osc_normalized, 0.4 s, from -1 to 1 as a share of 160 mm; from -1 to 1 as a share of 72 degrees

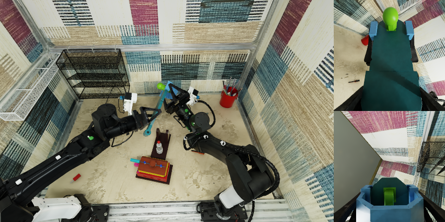R 381 -74 398, 66 57 48, 36 33 -87, 86. L 277 -22 373, 46 -88 -13, -37 -33 87, 78. Camera -122 -65 881, 63 0 -77, -3 -100 -2

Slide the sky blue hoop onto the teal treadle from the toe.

[-0.034, 0.013, -0.008, 0.000, 0.000, 0.000, 0.04, 0.000, 0.006, -0.001, 0.000, 0.000, 0.000, 0.22]
